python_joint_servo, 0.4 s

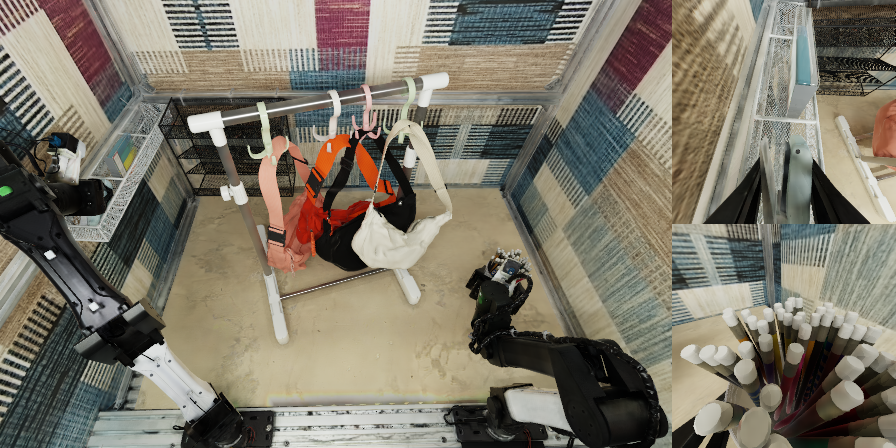R joints 7 75 10 47 40 12, 316 -379 106, 80 -55 -25, -57 -82 1, 84. L joints 43 115 155 -86 29 32, 376 544 396, 77 7 -64, 3 -100 -8, 42. Camera -110 55 881, 62 0 -78, -2 -100 -1
right.servo_j([0.131, 1.308, 0.182, 0.815, 0.693, 0.202])
right.gripper.move(0.084)
left.servo_j([0.750, 2.014, 2.711, -1.507, 0.503, 0.561])
left.gripper.move(0.042)

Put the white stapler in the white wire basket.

right.servo_j([0.128, 1.306, 0.164, 0.829, 0.704, 0.209])
right.gripper.move(0.079)
left.servo_j([0.750, 1.994, 2.686, -1.477, 0.503, 0.577])
left.gripper.move(0.037)
